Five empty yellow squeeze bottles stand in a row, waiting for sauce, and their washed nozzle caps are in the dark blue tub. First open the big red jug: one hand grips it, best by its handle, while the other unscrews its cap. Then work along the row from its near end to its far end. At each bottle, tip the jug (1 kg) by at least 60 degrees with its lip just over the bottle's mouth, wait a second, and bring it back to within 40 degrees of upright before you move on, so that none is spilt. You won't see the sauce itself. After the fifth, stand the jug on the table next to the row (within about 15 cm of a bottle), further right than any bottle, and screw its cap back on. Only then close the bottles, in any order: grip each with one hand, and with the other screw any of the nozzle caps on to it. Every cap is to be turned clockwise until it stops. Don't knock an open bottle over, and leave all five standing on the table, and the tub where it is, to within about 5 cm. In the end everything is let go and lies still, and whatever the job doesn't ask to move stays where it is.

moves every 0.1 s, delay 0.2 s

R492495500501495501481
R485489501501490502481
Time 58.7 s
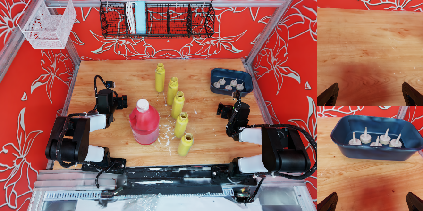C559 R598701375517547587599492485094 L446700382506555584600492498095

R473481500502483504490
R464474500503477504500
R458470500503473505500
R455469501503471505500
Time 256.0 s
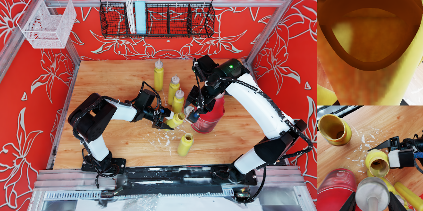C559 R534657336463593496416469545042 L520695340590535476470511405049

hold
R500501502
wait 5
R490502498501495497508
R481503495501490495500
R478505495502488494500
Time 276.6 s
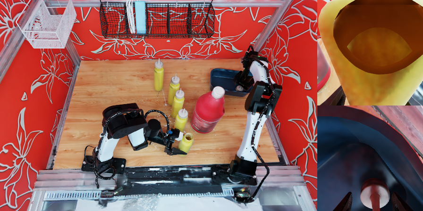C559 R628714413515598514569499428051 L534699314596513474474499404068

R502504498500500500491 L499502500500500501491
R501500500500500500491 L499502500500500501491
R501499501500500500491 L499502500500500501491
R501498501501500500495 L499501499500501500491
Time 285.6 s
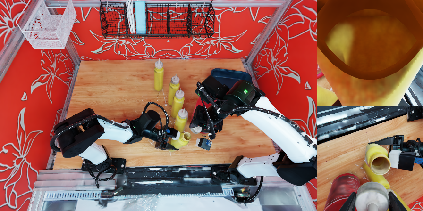C559 R538657316467594499408469525043 L524695315589539476473503404049

R502502497
R502501499
hold
hold
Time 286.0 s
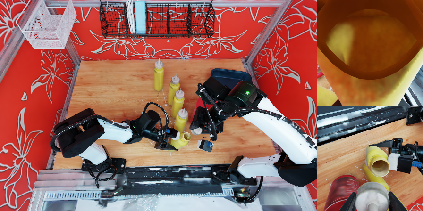C559 R538657314467594497408468524043 L524695315589539476473503404049

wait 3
R495502498499497498500
R490503494499494496500
R484504491498490495500
R480503492499488494500
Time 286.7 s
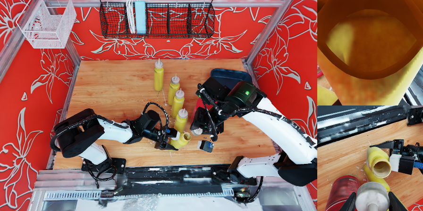C559 R538658312469595495407471522043 L524695315589539476473503404049

R483502495500490495500
R487502497501491496500
R494503501502495497500
R497503503503497499500
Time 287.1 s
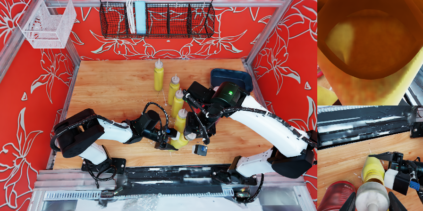C559 R532660309475596488404476512043 L524695315589539476473503404049

R498505505503498499500
R497508505503499499500
R496512506503499499500
R495514506503499500500
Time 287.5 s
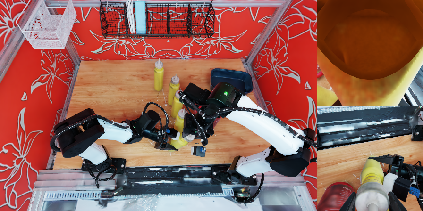C559 R531661309476596487403477511043 L524695315589539476473503404049

R494514507504499501500
R495513506503499501500 L502497502
R496509504503499501500 L503494503
R496507504503499501500 L504492504503500497500
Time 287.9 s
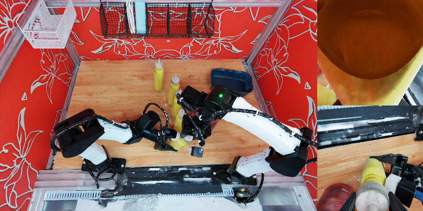C559 R531665309477597487403478510043 L523697314587542475473500404049

R495508504 L505490504503500496500
R495507505501504502500 L505490504503500496500
R495506505500509503500 L505490504503500496500
R495505505498518503500 L506489504503500495500
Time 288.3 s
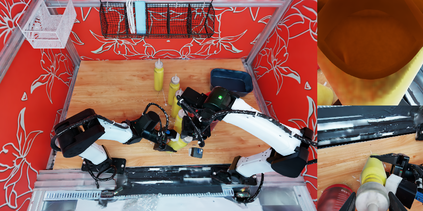C559 R531666309476596488403477510043 L522698314587543475473499404049

R495505504495525503500 L506489504503500495500
R495505504493529503500 L506489504503500495500
R495506504492530503500 L506489504503500495500
R495506503491531503500 L505490504503500496500
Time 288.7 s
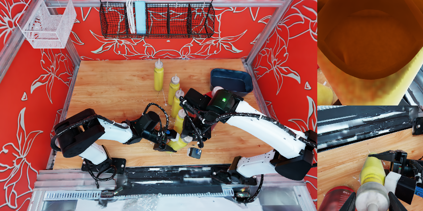C559 R530666309472595491406474522043 L522698314587543475473499404049

R495507503491531503500 L505491503502500496500
R495507503490531503500 L504492502501501497500
R496507503490531502500 L503494501
R496508503490531502500 L502495500
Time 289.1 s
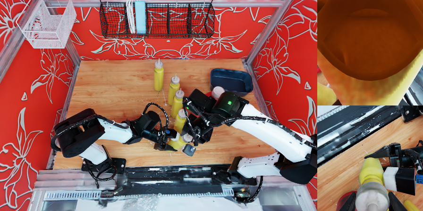C559 R530666310465594494417472549043 L523697314588541476473502404049

R496509502490532502500 L501497500
R497509503489532502500 L501498500
R497509504489533501500 L501498500
R497510504490533501500 L501498500
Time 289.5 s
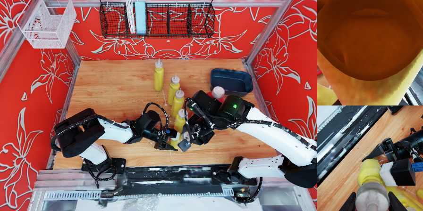C559 R529665310459591498438473573043 L523696315588541476473503404049

R498511503490533501500
R499511502490533500500
R499511502490532500500
R499512503490532500508
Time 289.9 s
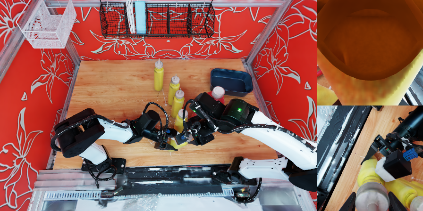C559 R529665310456590502459477588043 L524696315588540476472503404049

R499512503490533500500
R499512503490533500500
R499512503489533500500
R499512503489533500500
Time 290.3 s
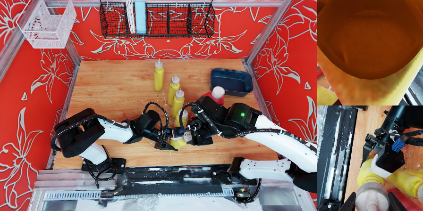C559 R529664311454589508485483597043 L524696315588540475472503404049

R499512503490533501500
R499511502490533501500
R500510502490533501500
R500510502490533501500
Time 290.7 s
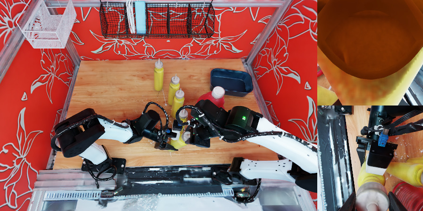C559 R529664311455588514514491599043 L524696315588540475472502404049

R500510501490532501500
R499510501492523500500 L499501499
R500510500494514499500 L498503498
R500510500496508498500 L498503498
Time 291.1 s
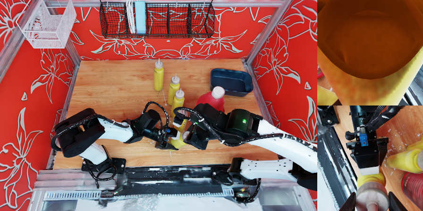C559 R529664312457588521542499591043 L524695315589539476472503404049

R499510499498504497500 L497504498
R499510499498502497500 L497504498
R499510499499501497500 L497504498
R499509499498500497500 L497504498
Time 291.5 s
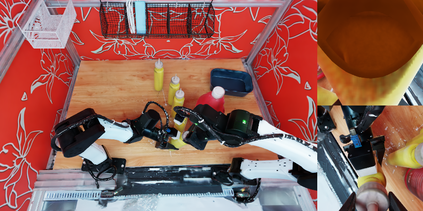C559 R529664313458588522550502586043 L524694315589539476472503404049

R500508499 L498503498
R499506499 L498501498
R499506499 L499501499
R499506499 L499501499
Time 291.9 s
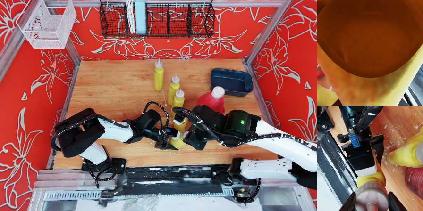C559 R529665313460589522551502586043 L524695315588540476473502404049

R499505499
R499505499
R499505499
R500504499
R500503499
R500503499
R500503499
R500503499
R500503499
R500503499
R500503499
R500503499
R500503499
R500503499498508500500
R501502499496515501500
R501502499495522502500
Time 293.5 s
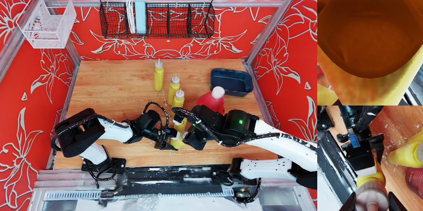C559 R529666313460589522552502586043 L524696315588540476473502404049

R501501500494525502500
R502500500493528503500
R502499500492530503500
R502498501492530504500
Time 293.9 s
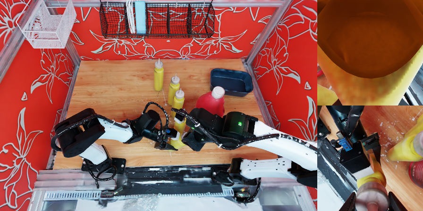C559 R529666313462589526568507573043 L524696315588540476472503404049

R502497501493530504500
R502497500493530504500
R501498500493531503500
R501498500493531503500
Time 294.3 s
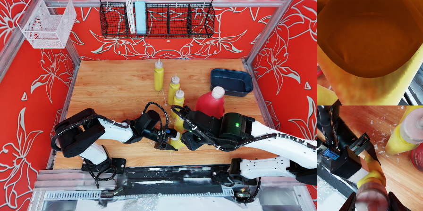C559 R529666313467590529585514551043 L524696315588540475472503404049

R501499500493531504500
R501499500493530504500
R501499500493530504500
R501499500493530504500
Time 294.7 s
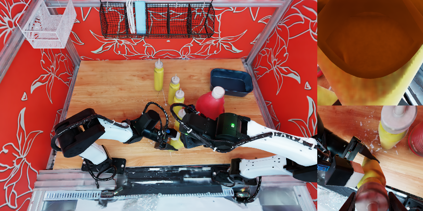C559 R529666313473591532595519525043 L524696315588540475472503404049

R501499500493530504500
R500499500493530504500
R500499500493530504500
R500499499493530504500
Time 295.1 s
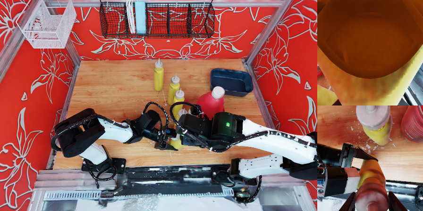C559 R530666314480592532597523496043 L524696315588540475472503404049

R500499499493530504500
R500498499493529504500
R500498499493529505500
R499498499493530505500
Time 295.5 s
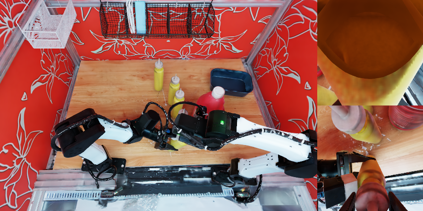C559 R530666314486594531592524469043 L524696315588540475472502404049

R499498498493531505500
R499498498493529504500
R499498498493527504500
R499498499494520504500
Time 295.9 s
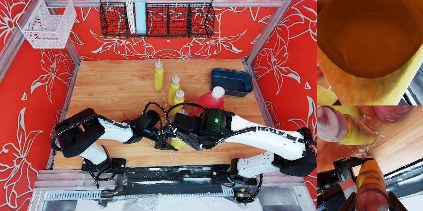C559 R531667314491595529583524449043 L524696315588540475472502404049

R500497499496513503500
R500496498497508503500
R500495499498505502500
R500495499498503502520
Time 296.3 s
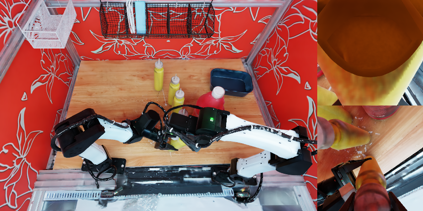C559 R531667313494596527573523436042 L524695315588539475472502404049

R500495499498502502520 L499502500
R500494501500502502512 L496508498499500503500
R496494504502501503500 L496508497499500504500
R496494505503500503500 L496509496499500504500
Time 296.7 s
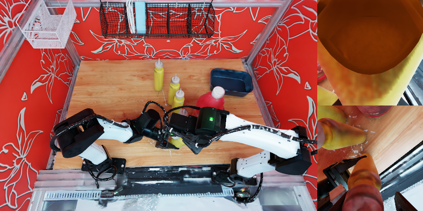C559 R532668311495597523571519432061 L525693316590537476473505404049

R496495505503500503500 L496510497499500504500
R498491504503499502500 L496511498498500504500
R500485503503498502500 L496511499498500504500
R503474503504494505500 L496511498498500504500
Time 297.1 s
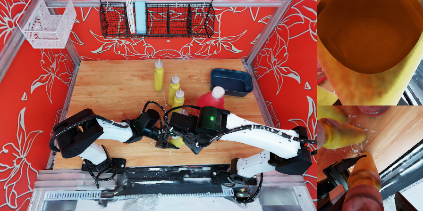C559 R531667311495597523571520432061 L525693316590537477473505404049

R508467501505489505500 L495511497498500505500
R514467500507484506500 L495511497498500505500
R518467499509481508500 L495511498498500505500
R519470498510478509500 L503502498497500498500
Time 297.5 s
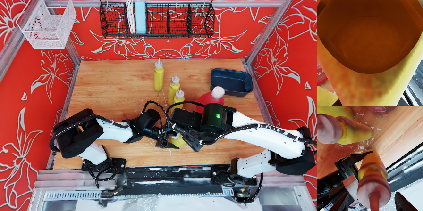C559 R530660312486596525573527437062 L525693316590537476473505404049

R517474499511477509500 L510492498496500491500
R514479498512476508500 L517486498495500485500
R511482498512476508500 L519482495494500481500
R508482498513476509500 L519484494494501481500
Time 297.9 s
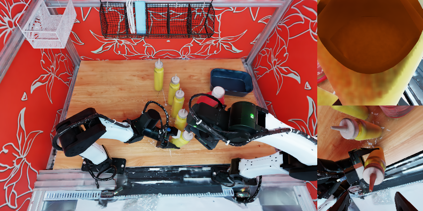C559 R535651311472592529579539452062 L526693316591535477474504404049

R507480498513476510500 L518485495494500481500
R505480496514476510500 L515492496495500483500
R504479495514476511500 L512498496496500486500
R502482495513478509500 L506504497497500491500
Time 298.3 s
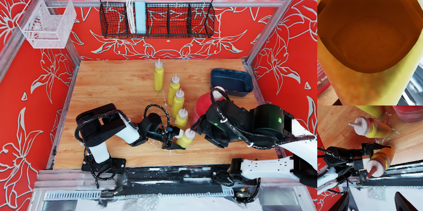C559 R539645310455584530582552476062 L533694315595519475474501403049

R501484496512481508500 L503507497498500495500
R498489497510486506500 L501506498499500497500
R496494499507490504500 L500507498
R496496500505494503500 L499505499499500500500
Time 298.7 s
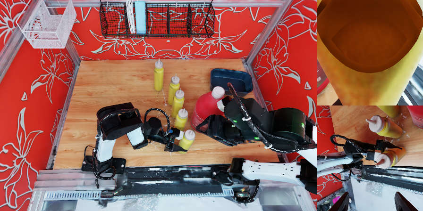C559 R541640309445578528580559492062 L534698314595515474474500404049

R496496502504496502500 L499504499
R497496502504497502500 L499502499
R497496502504498502500 L499502499
R498497502504499502500 L499502499499500500526
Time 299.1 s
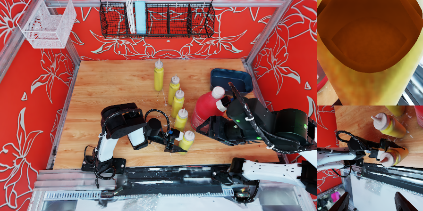C559 R540640308442577527580560498062 L534699314595515474473499404049

R499498502503499502500 L499502499499500500526
R500498502 L499503499499500501515
R500498501 L499504499
L499504499
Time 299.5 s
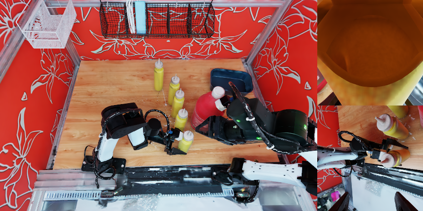C559 R539639308440575528579562501062 L534699314595514474473500404074

L499503499
L496503498
L492502498499502501500
L484501499499503502500
L478498501500503502500
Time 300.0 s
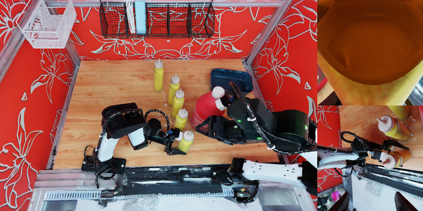C559 R539639309440575528578562502062 L534699314595515473473499404074

L472495504500503501500
L473490504502503500500
L475491502502504499500
L479493500502504500500
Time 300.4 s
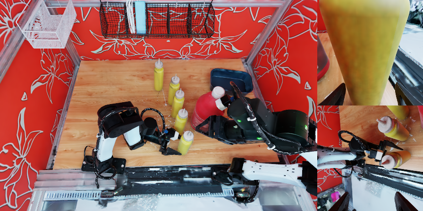C559 R539639309440575529578562502062 L527699315594516471472496404074

L486497499501503500500
L489497500
L491496502501500500500
L490495505502498499500
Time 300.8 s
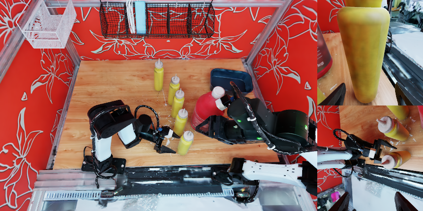C559 R539639309440575529578562502062 L522698315594516469469496405074

L491493506502498499500
L491493507502498499500
L492493507502498499500
L493495504
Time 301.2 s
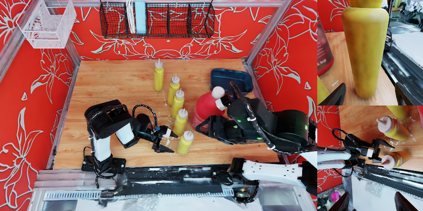C559 R539639309440575529578562501062 L520697316594516471471496404074

L495497502
L496498500
L496498501
L497497501
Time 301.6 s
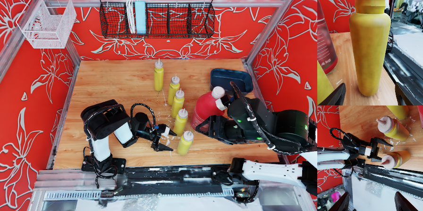C559 R539639309440575529578562501062 L519697317595516472473497404074

L497497501
L497498500
L498499500
hold
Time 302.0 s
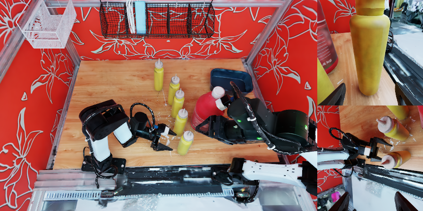C559 R539639309440575529578562501062 L519696318595516473473498404074

hold
hold
hold
hold
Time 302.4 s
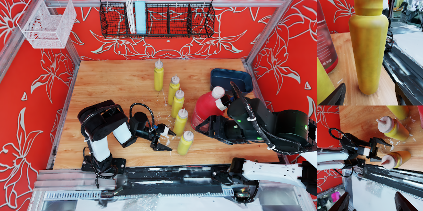C559 R539639309440575529578562501062 L518696318595516472472498404074

hold
hold
hold
hold
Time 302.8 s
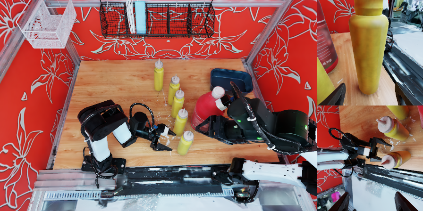C559 R539639309440575529578562501062 L518696318595516472472498404074

hold
hold
hold
hold
